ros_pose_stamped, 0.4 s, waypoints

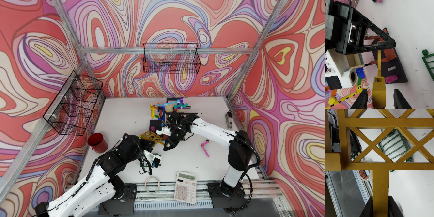R 191 34 156, -32 55 -77, 69 -42 -59, 18. L 183 112 206, 54 -60 -59, -50 34 -80, 34. Camera -123 65 890, 64 -2 -77, -2 -100 1
right_pose: {position: {x: 0.1906, y: 0.0339, z: 0.1558}, orientation: {x: -0.842, y: -0.419, z: 0.023, w: 0.339}}
right_gripper: {position: 0.0179}
left_pose: {position: {x: 0.1831, y: 0.1123, z: 0.2061}, orientation: {x: -0.377, y: 0.807, z: -0.435, w: 0.131}}
left_gripper: {position: 0.0337}

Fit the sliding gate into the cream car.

right_pose: {position: {x: 0.1916, y: 0.0339, z: 0.1538}, orientation: {x: -0.843, y: -0.418, z: 0.025, w: 0.336}}
right_gripper: {position: 0.0000}
left_pose: {position: {x: 0.1889, y: 0.1063, z: 0.2011}, orientation: {x: -0.377, y: 0.807, z: -0.435, w: 0.131}}
left_gripper: {position: 0.0351}
